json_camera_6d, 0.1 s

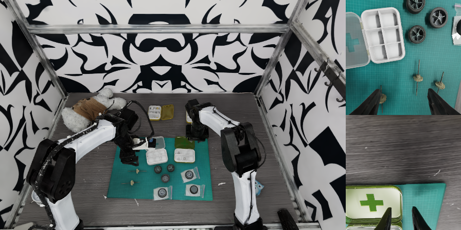R 108 123 995, -1 57 82, 100 5 -2, 26. L -157 182 888, 27 65 71, 6 73 -68, 65. Camera 892, 2 -62 -79
{"right": {"position": [0.108, 0.123, 0.995], "rotation": [0.048, -0.823, 0.566, 0.999, 0.046, -0.018], "gripper": 0.026}, "left": {"position": [-0.157, 0.182, 0.888], "rotation": [0.962, -0.225, -0.157, 0.060, 0.729, -0.682], "gripper": 0.065}}

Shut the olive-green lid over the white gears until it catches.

{"right": {"position": [0.107, 0.134, 1.004], "rotation": [0.042, -0.822, 0.568, 0.999, 0.041, -0.015], "gripper": 0.026}, "left": {"position": [-0.113, 0.150, 0.904], "rotation": [0.866, -0.402, -0.297, 0.024, 0.627, -0.779], "gripper": 0.065}}
